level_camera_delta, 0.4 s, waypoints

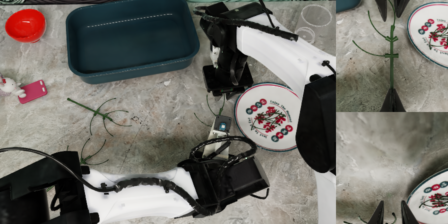R 126 650 373, 1 100 -4, 99 0 14, 26. L 96 666 235, 15 69 71, 97 1 -22, 4. Camera 716, -1 89 45, 100 1 0

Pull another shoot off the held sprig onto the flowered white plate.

R503496503503500500499 L500500500500500500496
